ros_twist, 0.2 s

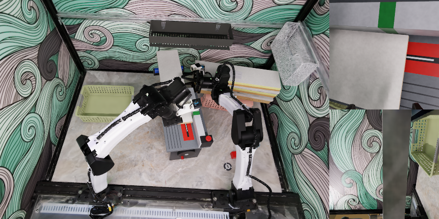R 490 -51 250, 1 100 0, -1 0 -100, 62. L 267 -13 311, 34 -31 -89, -92 -28 -26, 50. Camera -122 28 1000, 51 0 -86, 4 -100 2

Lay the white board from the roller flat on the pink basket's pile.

right_twist: {linear: {x: 0.000, y: 0.000, z: 0.009}, angular: {x: 0.00, y: 0.00, z: 0.00}}
right_gripper: {position: 0.019}
left_twist: {linear: {x: 0.000, y: 0.000, z: 0.002}, angular: {x: 0.00, y: 0.00, z: 0.00}}
left_gripper: {position: 0.050}
